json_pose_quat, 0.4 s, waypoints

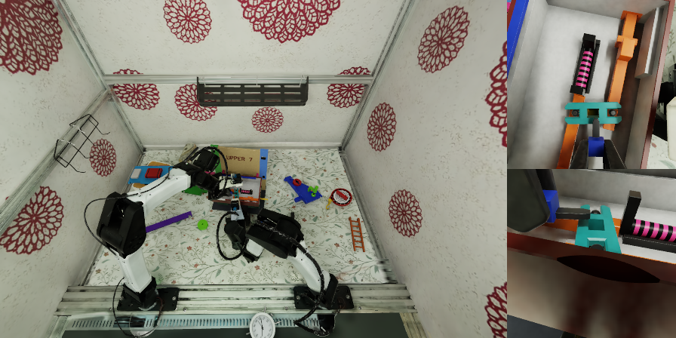R 348 3 50, 99 7 -15, 8 -99 7, 12. L 362 39 135, 17 -53 -83, -99 -8 -15, 11. Camera -130 -64 879, 64 0 -77, -1 -100 0
{"right": {"position": [0.348, 0.003, 0.050], "rotation": [0.000, -0.755, -0.056, -0.654], "gripper": 0.012}, "left": {"position": [0.362, 0.039, 0.135], "rotation": [0.138, 0.688, -0.665, 0.256], "gripper": 0.011}}

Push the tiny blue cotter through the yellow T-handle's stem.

{"right": {"position": [0.345, 0.003, 0.073], "rotation": [0.005, -0.743, -0.045, -0.668], "gripper": 0.000}, "left": {"gripper": 0.000}}
